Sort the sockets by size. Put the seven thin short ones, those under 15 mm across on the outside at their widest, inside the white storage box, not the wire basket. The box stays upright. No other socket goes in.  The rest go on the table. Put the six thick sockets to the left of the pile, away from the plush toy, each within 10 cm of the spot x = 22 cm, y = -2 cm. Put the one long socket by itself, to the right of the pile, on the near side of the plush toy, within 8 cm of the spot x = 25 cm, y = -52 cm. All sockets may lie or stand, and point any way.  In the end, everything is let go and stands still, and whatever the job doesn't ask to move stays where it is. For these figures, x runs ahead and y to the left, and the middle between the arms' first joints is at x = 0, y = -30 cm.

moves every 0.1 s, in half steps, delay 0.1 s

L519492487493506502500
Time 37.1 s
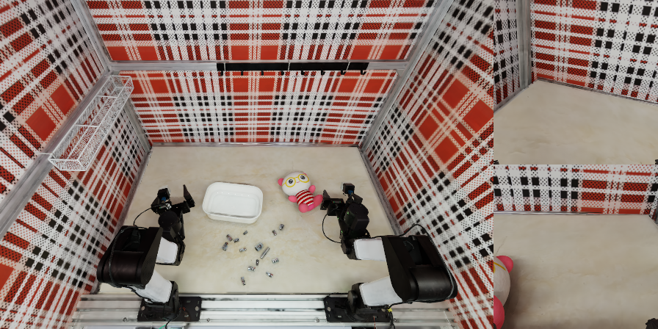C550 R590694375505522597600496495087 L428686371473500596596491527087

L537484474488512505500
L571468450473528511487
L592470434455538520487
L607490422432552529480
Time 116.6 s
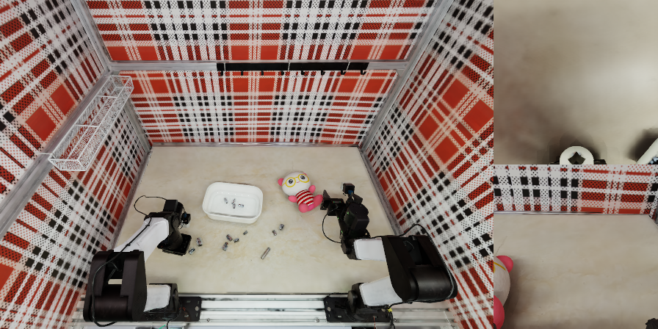C550 R590694375505522597600496495087 L437722323499600498598500480017

hold
L501498498500500500515
L501498498500500500515
L501498498500500500513
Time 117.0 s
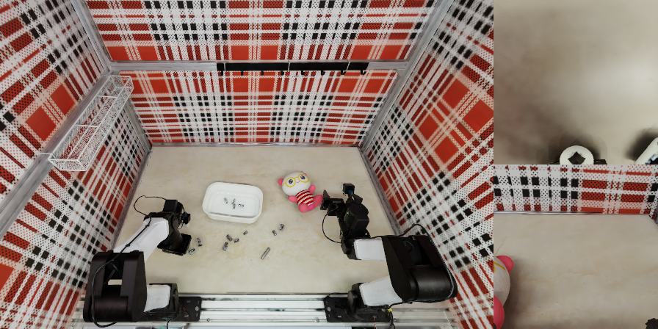C550 R590694375505522597600496495087 L437721323500600499598500481029

hold
hold
hold
L500480497
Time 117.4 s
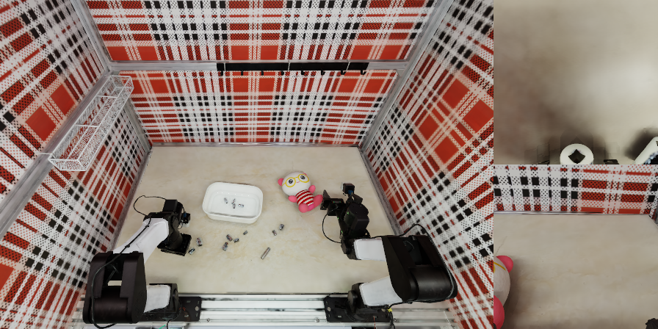C550 R590694375505522597600496495087 L437721323500600499598500481030

L501460498
L516450503
L530450507503502500500
L571464502510508498500
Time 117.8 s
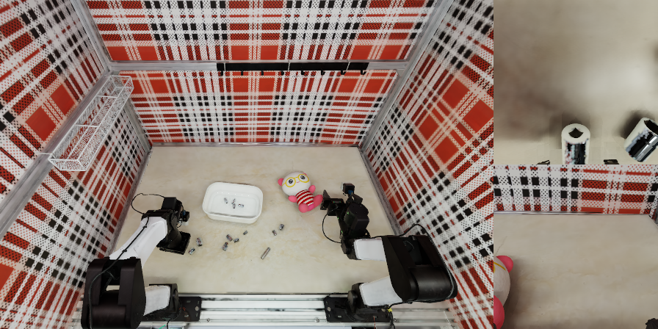C550 R590694375505522597600496495087 L439715324500600500598500480030

L602472499514512496500
L630474504524514494505
L639480509528512492505
L631482518529506490500
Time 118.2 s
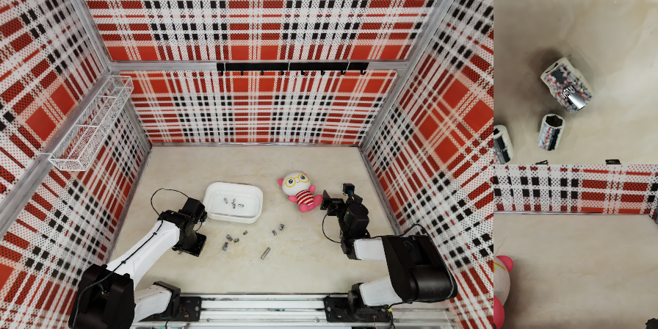C550 R590694375505522597600496495087 L459712321503600507594499465034

L620484528530500489500
L591484534528494492500
L571488536522492495500
L541488535518490497500
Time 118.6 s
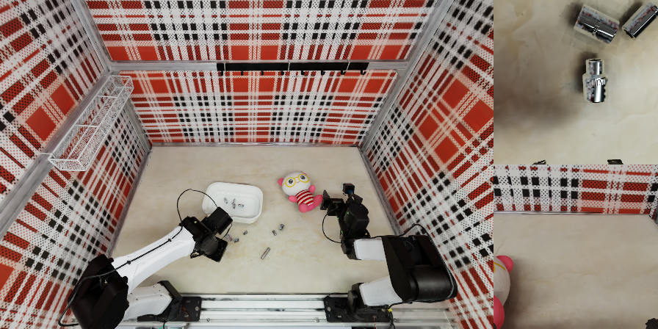C550 R590694375505522597600496495087 L474711321508599515592499460034

L523490532514492499500
L511492527511494499500
L508492525510496501500
L508492525510498501500
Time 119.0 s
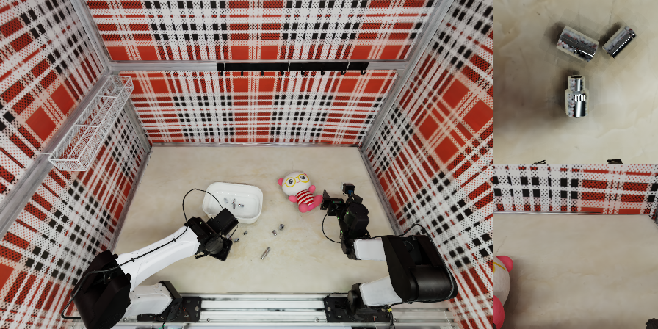C550 R590694375505522597600496495087 L476711321509598517593498463034

L509492523510498501500
L507494519507500501500
L504496514
L502498507
